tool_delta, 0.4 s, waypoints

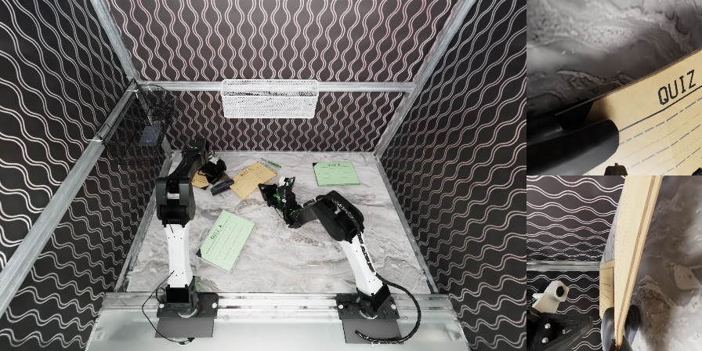R -7 815 591, -61 19 77, 19 98 -9, 3. L -163 801 629, 52 82 23, 74 -57 36, 0. Camera 879, 0 78 63, 100 0 0

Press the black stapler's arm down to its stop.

R499500500500500500498 L498489514502497498500
